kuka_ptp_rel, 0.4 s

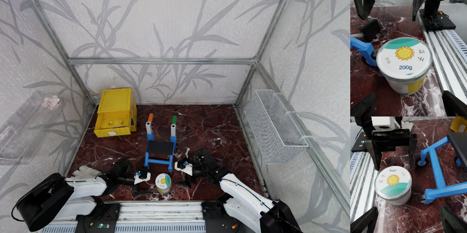R joints 31 54 21 -13 -43 -36, 150 -85 116, 9 85 -52, 99 -11 -1, 90. L joints -37 74 8 27 47 30, 120 53 65, -3 -90 -43, -100 3 1, 91. Camera -119 -61 903, 63 -1 -77, -1 -100 1

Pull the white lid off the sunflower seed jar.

R: PTP_REL {A1 3.67, A2 -1.92, A3 -1.72, A4 1.70, A5 0.47, A6 2.05}
R: GRIP(91.1)
L: PTP_REL {A1 0.05, A2 0.18, A3 -0.06, A4 0.21, A5 0.04, A6 0.05}
L: GRIP(91.4)
